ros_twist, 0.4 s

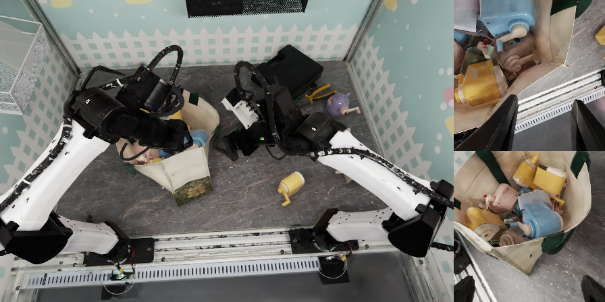R 224 -29 264, 36 68 -64, 72 -64 -28, 94. L 200 90 288, 26 -40 -88, -33 -89 31, 42. Camera -158 1 873, 49 -3 -87, -6 -100 0

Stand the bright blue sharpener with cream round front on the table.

right_twist: {linear: {x: 0.000, y: 0.000, z: 0.000}, angular: {x: 0.00, y: 0.00, z: 0.00}}
right_gripper: {position: 0.095}
left_twist: {linear: {x: 0.103, y: 0.077, z: -0.143}, angular: {x: 0.22, y: 0.65, z: 0.25}}
left_gripper: {position: 0.043}
